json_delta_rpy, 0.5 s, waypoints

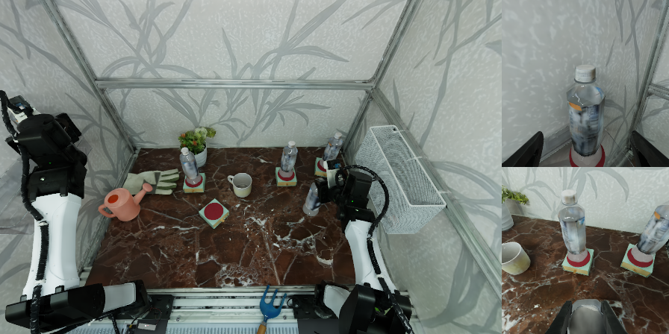R 364 -317 230, 85 25 -47, 27 -96 -1, 28. L 335 494 510, 62 79 -1, 79 -62 -1, 84. Camera -114 -55 896, 63 -1 -77, 0 -100 1

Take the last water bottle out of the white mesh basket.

{"right": {"position": {"x": 4.5, "y": 7.5, "z": -34.0}, "rotation": {"roll": -0.1, "pitch": -2.5, "yaw": 3.8}, "grip": 0.00}, "left": {"position": {"x": 0.0, "y": 0.0, "z": -0.1}, "rotation": {"roll": 0.0, "pitch": 0.0, "yaw": -0.1}, "grip": 0.89}}
